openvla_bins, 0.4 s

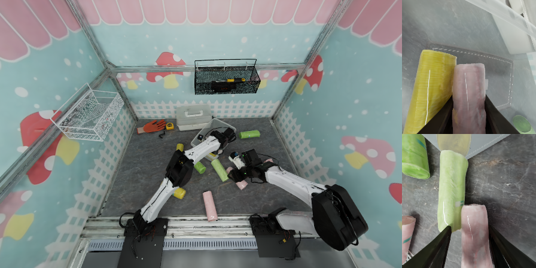R 188 231 776, -42 35 84, 82 -25 52, 64. L 69 78 885, -20 12 97, 45 -87 20, 40. Camera 797, 0 -62 -78

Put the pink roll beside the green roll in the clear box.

131 127 129 129 130 127 66 128 123 120 129 128 129 147
